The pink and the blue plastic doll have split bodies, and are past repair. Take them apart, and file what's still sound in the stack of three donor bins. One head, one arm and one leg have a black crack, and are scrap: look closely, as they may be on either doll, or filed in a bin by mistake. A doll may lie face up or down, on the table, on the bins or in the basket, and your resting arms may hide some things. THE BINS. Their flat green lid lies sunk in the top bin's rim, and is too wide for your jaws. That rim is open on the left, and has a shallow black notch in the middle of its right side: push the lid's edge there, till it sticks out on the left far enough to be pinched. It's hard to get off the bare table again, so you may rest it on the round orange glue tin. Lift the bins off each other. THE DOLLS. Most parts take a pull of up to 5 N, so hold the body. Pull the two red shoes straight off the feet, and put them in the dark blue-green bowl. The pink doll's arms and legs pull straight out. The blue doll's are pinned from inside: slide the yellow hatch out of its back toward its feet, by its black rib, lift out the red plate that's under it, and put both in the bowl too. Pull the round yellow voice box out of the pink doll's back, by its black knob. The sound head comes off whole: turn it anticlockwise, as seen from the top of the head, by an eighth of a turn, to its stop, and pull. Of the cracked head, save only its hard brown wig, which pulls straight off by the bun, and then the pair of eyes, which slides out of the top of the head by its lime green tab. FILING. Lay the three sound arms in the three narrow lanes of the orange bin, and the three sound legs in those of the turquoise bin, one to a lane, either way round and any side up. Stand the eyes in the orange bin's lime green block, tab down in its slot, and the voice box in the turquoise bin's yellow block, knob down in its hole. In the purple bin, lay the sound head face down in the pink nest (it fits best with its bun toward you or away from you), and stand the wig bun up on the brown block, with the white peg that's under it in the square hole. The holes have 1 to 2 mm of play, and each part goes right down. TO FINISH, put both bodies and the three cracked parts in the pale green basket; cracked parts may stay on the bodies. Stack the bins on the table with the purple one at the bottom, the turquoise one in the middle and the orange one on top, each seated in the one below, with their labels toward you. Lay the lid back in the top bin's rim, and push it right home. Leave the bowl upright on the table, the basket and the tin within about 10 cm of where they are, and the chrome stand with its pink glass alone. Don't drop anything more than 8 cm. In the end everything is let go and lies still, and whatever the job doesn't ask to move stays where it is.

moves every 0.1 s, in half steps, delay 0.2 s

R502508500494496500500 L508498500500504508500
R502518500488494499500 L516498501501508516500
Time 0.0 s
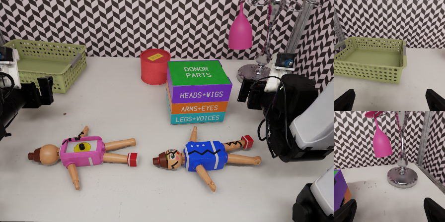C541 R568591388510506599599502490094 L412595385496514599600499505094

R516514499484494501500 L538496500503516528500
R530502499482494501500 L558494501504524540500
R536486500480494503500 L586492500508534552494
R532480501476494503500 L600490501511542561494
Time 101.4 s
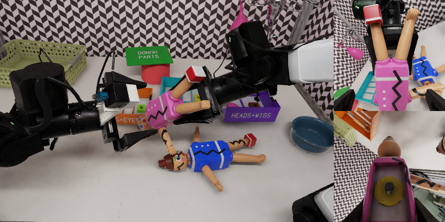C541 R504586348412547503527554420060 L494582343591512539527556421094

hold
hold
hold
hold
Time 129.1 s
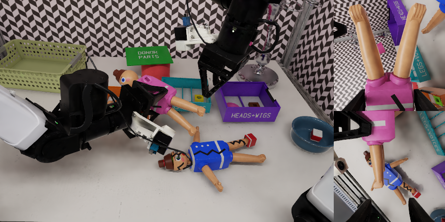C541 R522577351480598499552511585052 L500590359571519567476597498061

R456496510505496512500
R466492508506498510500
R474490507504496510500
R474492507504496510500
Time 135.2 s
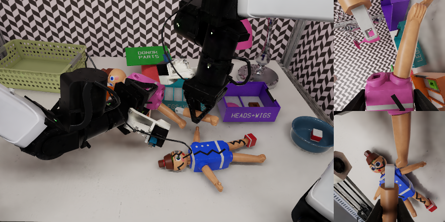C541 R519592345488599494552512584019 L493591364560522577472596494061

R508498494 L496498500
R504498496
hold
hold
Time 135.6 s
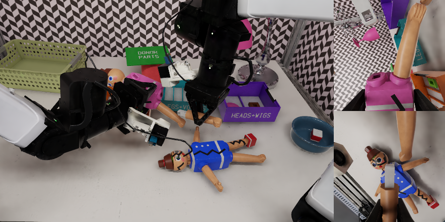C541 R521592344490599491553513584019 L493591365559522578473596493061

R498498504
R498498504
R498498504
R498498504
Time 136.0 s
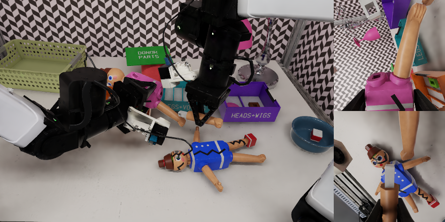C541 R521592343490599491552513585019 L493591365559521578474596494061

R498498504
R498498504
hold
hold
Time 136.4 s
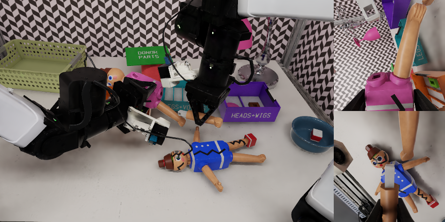C541 R521591344490599491552513585019 L493591365559521578474596494061

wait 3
R502496504500506500490
R504488508502510498490
R506482538506524498490
R507480564510538500490
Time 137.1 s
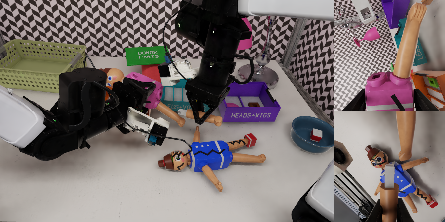C541 R521590344489599492552513584019 L492591365559521578474596494061

R513492601514556499490
R516506623516568499490
R512520641520576499490
R507528650522580499490
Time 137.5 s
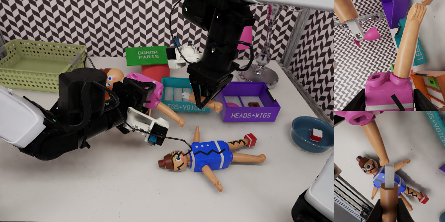C541 R523587357488599500570509571019 L492591365559521578474596494061

R499536654524582501490
R493540656526584501490
R481550649526582501490
R469556645526580501490
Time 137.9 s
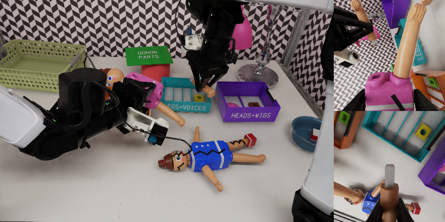C541 R524593378492599511591503540019 L492591365559521578474596494061

R448566628522570501490
R429572613520560501490
R420566578516542501490
R412558548514528501490
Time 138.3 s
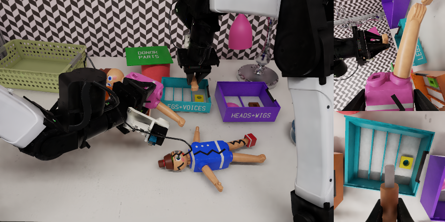C541 R520602396498598520599500511019 L492591365559521578474596494061

R431540523512516501490
R451524518510512500490
R475512517510510498490
R485508517508508498490
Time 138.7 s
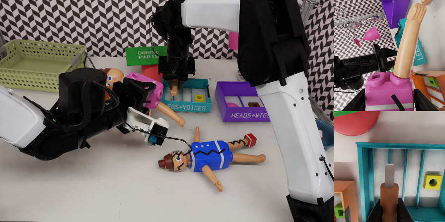C541 R507612402500597523600500500019 L492591365559521578474596494061

R493508512506506498490
R496510510506506498490
R496512508504506496490
R496512508504504496490
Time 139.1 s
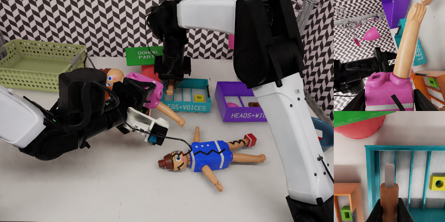C541 R506611403500597524600501499019 L492591365559521578474596494061

R496512508504504498490
R496508506
R496502504
hold
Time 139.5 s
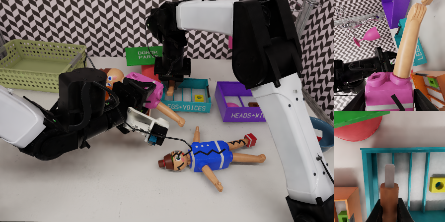C541 R506612405501597526600500496019 L492591365559521578474596494061

R498502496
R500504494
R500504494
R502504496
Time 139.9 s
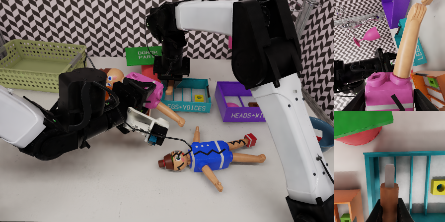C541 R506612405501596527600500496019 L492591365559521578474596494061

R502502496
hold
R496508502500498500490
R488512509502496502490
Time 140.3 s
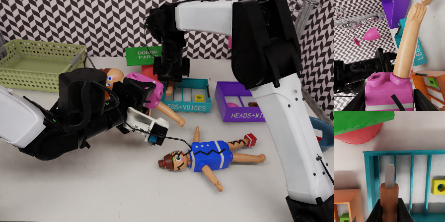C541 R506613405502596527600500496019 L492591365559521578474596494061

R490524508
R492536506
R496542500
R496538500498498498490
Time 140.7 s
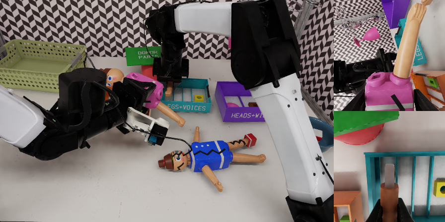C541 R505615405501596527600500496019 L492591365559521578474596494061

R496528504
R494520504
R496512504
R498508502
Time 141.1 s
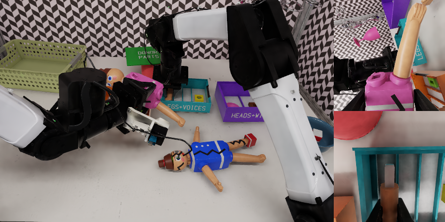C541 R505620405502596526600499496019 L492591365559521578474596494061

R500506502
R500506502
R500506500
R500506502
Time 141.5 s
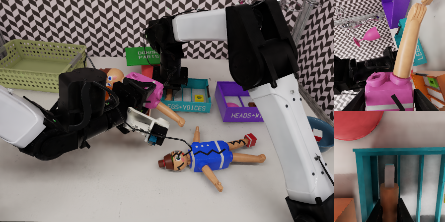C541 R505620405501596527600500496019 L492591365559521578474596494061

R500506500500498500514
R500504500498498500507
R500504500498498500505
hold
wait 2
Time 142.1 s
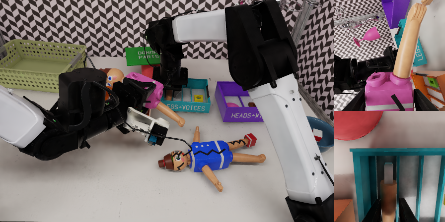C541 R505621405502596527600499497026 L492591365559521578474596494061

R498496500
R498496502
R498496500
R498496500
R498496500
R498496500
R498496502
R498496502
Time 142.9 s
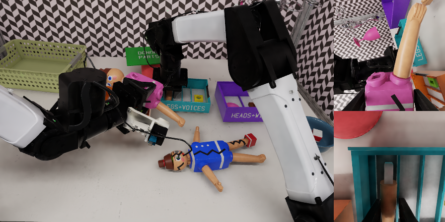C541 R505621405502597526600499497026 L492591365559521578474596494061

hold
hold
hold
hold
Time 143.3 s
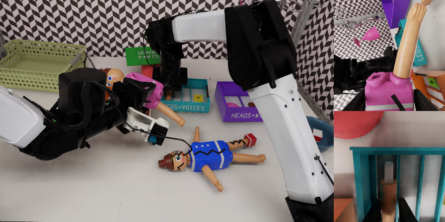C541 R505621405501597526600499497026 L492591365559522578473596493061

R502496498 L498502490498504500490
R502492496 L497504480496506500490
R504480494500500498500 L488494459488514489490
R506468490498500498500 L483482443485522479490
R504452492 L474472451476530465490
R502440496498498498500 L473474469468534457490
R503428482498492500500 L478492493462534456490
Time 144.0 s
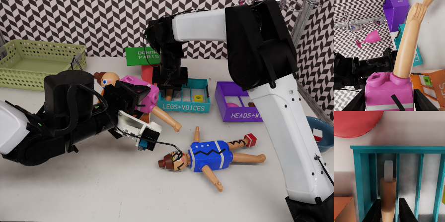C541 R505619404501597525600499497026 L488588359566519573481598491061

R507426468496486500500 L486506503460534456490
R521420435490474500505 L500512506464532462490
R526394413490462504505 L508514508467530466490
R533368389490450510509 L514506505475526475490
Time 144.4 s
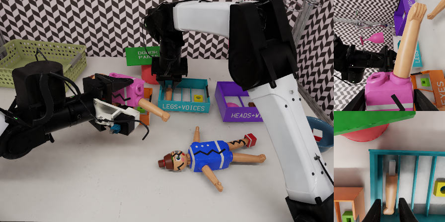C541 R505612403500597523600499503027 L481588363575517564500597475061

R540358374489440512507 L516494505485520479490
R540374360485432511510 L520480503495516484490
R537394352481428511507 L520474503501512488490
R525418351481426511509 L516478503502510490490
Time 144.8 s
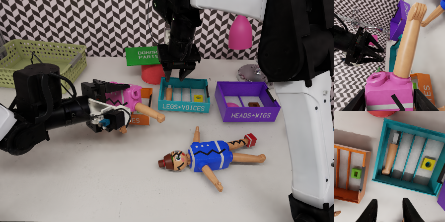C541 R508591387489598518596506529039 L480592363580518557506593463061

R515432353481428513506 L514484503500506494490
R484456359485432513509 L512488505500506494490
R456474366487438513507 L512490505500504496490
R435502391488450509500 L510492504
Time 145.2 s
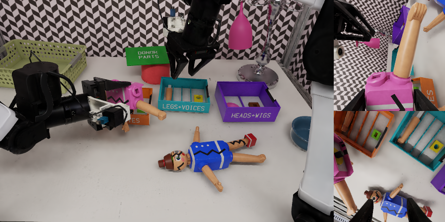C541 R511580371480598508583513554049 L481591363582515556507593464061

R430522419488466505500 L506494502
R452526452492482502500 L504498500
R467530472494492500500
R485526485494498498500
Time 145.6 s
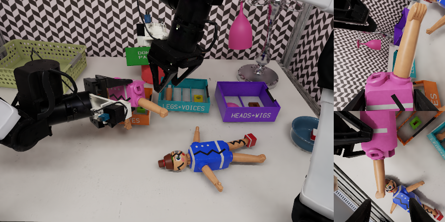C541 R499579355474597497564519574053 L482589364583514555508593464061

R494518492
R498512492
R500508492
R500508492
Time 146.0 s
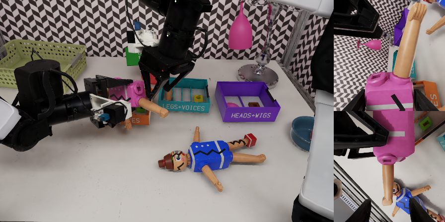C541 R497582354475597496563520575053 L482590364583514554508593464061

R500508492
R500508492
R500506492
R500500494
hold
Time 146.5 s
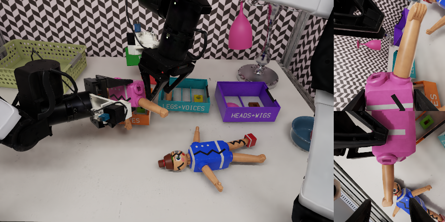C541 R498583353476597494564520575053 L482590364583514554508593464061

hold
hold
R496508500502500502500
R492520500502502504500
R490530498
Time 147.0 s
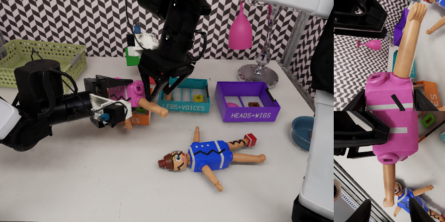C541 R497583353476597494564521574053 L482590364583514554508593464061

R486530499504502504500
R486524501506500506500
R486520501506500506500
R490512504506500504500
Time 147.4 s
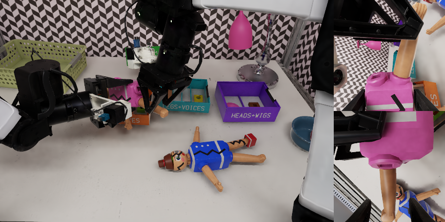C541 R496591351477597492564522573053 L482590364583514554508593464061

R492504504506500504500
R494496504506500504500
R498494504
R500490504
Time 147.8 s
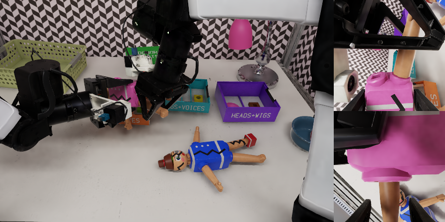C541 R495595351476597492564522574053 L482590364583514554508593464061

R500488504
R500488502
R500488502
R500488502
R500488502
R502490502
R500492502
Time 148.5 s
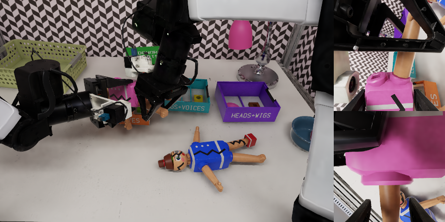C541 R495595351476597493564522574053 L482590364583514555508593464061

hold
hold
hold
hold
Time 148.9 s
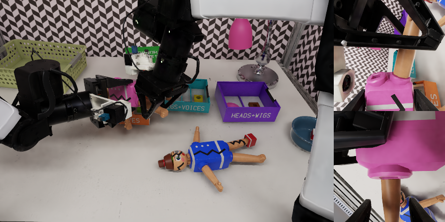C541 R495593351475597493564522574053 L482590364583514555508593464061

R500502502500500500460
R500500502500500500460
R500500502500500500466
R500500502500500500482
R500500502500500500483
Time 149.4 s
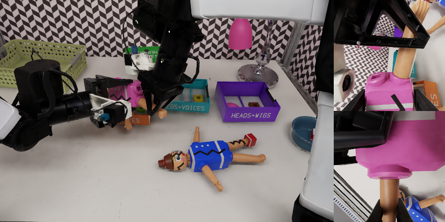C541 R495593351475597494564521574018 L482590364583514555508593464061

R500500502500500500483
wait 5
R508502494496500496490 L496500504500498500490
R515502487494500494490 L492502510500494502490
R523504479490500490490 L487502515500490502490
R529504471487500485490 L481504521500486502490
R540506464483500481490 L475504527500482504490
R548508454479500479490 L468506533500476504490
R554510448475500475490 L464510536500472506490
R561512439473500473490 L458512542500470506490
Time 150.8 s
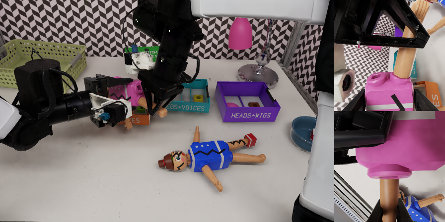C541 R495593351475597494564521574018 L482589364583513555509593464061

R563514437471500471490 L456512544500468506490
R563514437471500471490 L454512546500466506490
R561514439473500473490 L454510546500468506490
R559512441473500475490 L456508544500468506490
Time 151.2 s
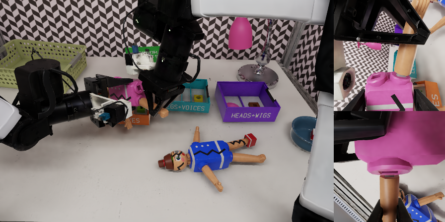C541 R496593351477597493564521574018 L482589364582514555508593464061

R557512443473500475490 L456508544500468504490
R548512448475500479490 L464502536502474502490
R532510463483500487490 L481498519502486502490
R521508475488498491490 L496498504
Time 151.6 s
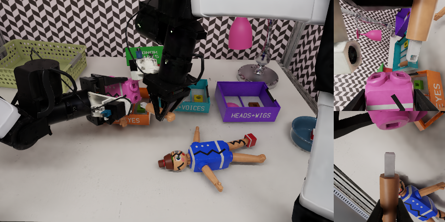C541 R501593346485598486566520572018 L476591370574516566511593465061

R513508481492498496490
R505504488 L504498496
R500502494 L504498494
L504498494
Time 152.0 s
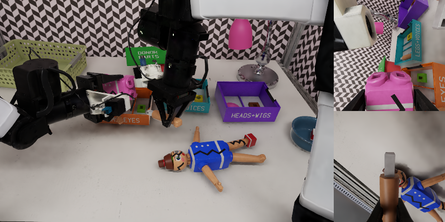C541 R504595343489598481567521571018 L475591371571516568511593466061

R498496502 L504498494
R498496502 L504498496
R498496502 L504498496
R498496502 L502498496
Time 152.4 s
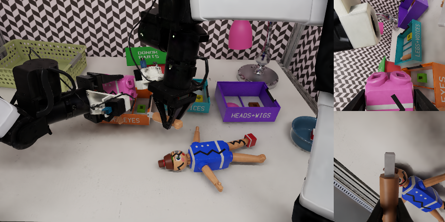C541 R504595343489597481567522571018 L476591371572516568511593466061

hold
hold
hold
hold
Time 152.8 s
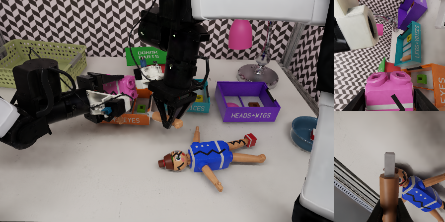C541 R504594343489597481567522571018 L476591370573516567511593466061

R504492504500502498490
R508484504500504496490
R508472536506516496490
R505460566514526497490
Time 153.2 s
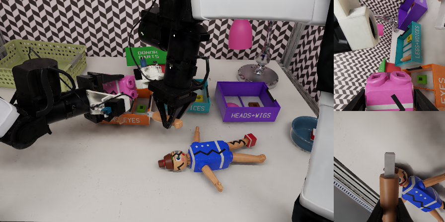C541 R504594343489597481567522571018 L476590370573516567511593466061

R509470615524546495490
R518496643526560491490
R525534659525572487490
R524554669527576487490
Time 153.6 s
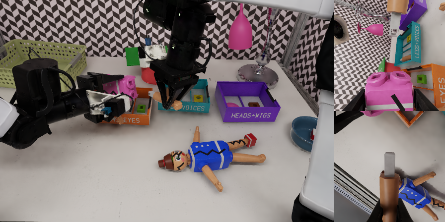C541 R505586355483598493576517562018 L476591370573516567511593465061

R520566673531578487490
R516566675535576490490
R512572669534572492490
R513578661534568494490
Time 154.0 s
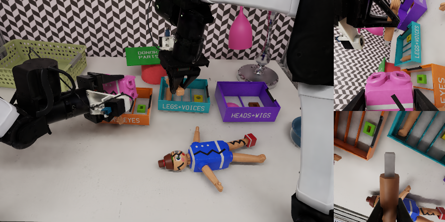C541 R509595377489599507594508533018 L476591370573516567511593465061

R512580635528558493490
R511578613524548493490
R508562580518534495490
R507546558514524495490
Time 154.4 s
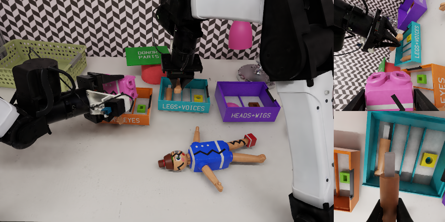C541 R510607394496598519600502508018 L476591370573516567511593465061

R508528544512518495490
R510522535508514494490
R511524531506512494490
R511524529506510494490
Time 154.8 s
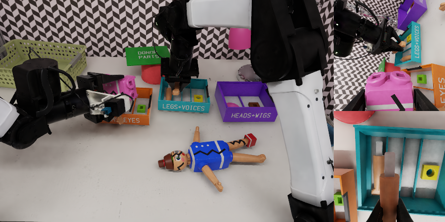C541 R510610398497597523600502502018 L476591370573516567511593465061

R511522529506510494490
R511522527506510494490
R509520522504508494490
R505510516504504496490
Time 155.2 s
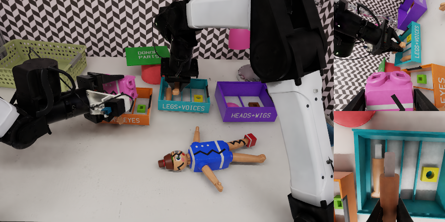C541 R510611399499597524600501500018 L476591370573516567511593465061

R502498510
R500492504
R498494502
R498496500
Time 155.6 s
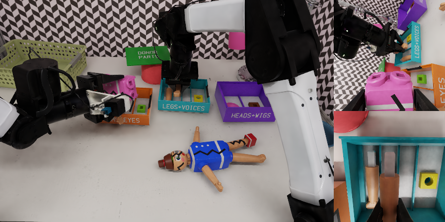C541 R511613401501597525600499498018 L476591370573516567511593465061

R498496498
R498496498
R500498498
R500498498
R500498498
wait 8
R498508502500502502490
R496518506502504502490
R496528506
R498540502
R502548496
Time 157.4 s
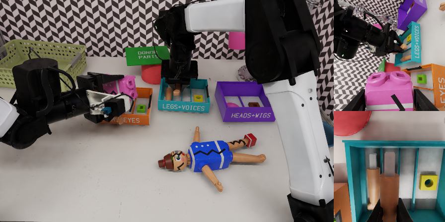C541 R511613402500596527600500498018 L476591370573516567511593465061

R502548494496504500490
R502540496
R500536496496502500490
R502534494
